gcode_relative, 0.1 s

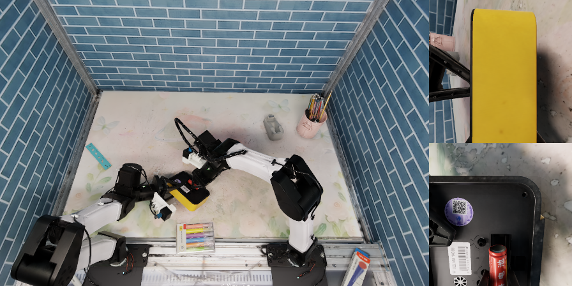R 235 48 68, -21 51 -83, 66 -56 -51, 13. L 216 121 63, 28 -83 -48, -42 35 -84, 41. Camera -98 -5 909, 52 -2 -85, 0 -100 2

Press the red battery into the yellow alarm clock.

T1 G91 G1 X-0.8 Y0.5 Z-2.0 A0.0 B0.0 C0.0 S7.4
T2 G91 G1 X0.0 Y0.0 Z0.0 A0.0 B0.0 C0.0 S0.0
